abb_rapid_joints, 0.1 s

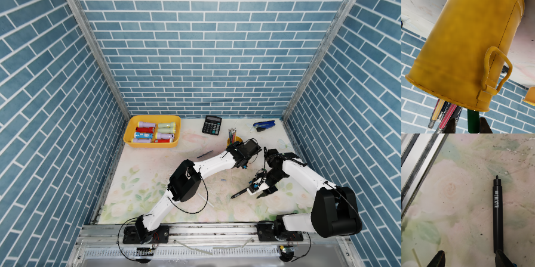R joints 6 79 49 -70 -27 -114, 160 -210 84, -21 44 -87, 89 45 1, 47. L joints -58 136 120 -35 -46 110, 406 -126 138, 84 2 -54, -27 88 -39, 23. Camera -126 64 883, 64 -1 -77, -2 -100 0
T_ROB_R: MoveAbsJ [6.0,78.8,48.7,-70.2,-27.1,-113.7], vmax, fine, tool0;
T_ROB_R: g_MoveTo 47.2;
T_ROB_L: MoveAbsJ [-58.3,136.2,119.7,-35.1,-46.5,109.6], vmax, fine, tool0;
T_ROB_L: g_MoveTo 22.7;

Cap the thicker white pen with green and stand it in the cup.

T_ROB_R: g_MoveTo 47.7;
T_ROB_L: MoveAbsJ [-59.7,133.8,118.6,-41.5,-46.7,106.0], vmax, fine, tool0;
T_ROB_L: g_MoveTo 22.9;
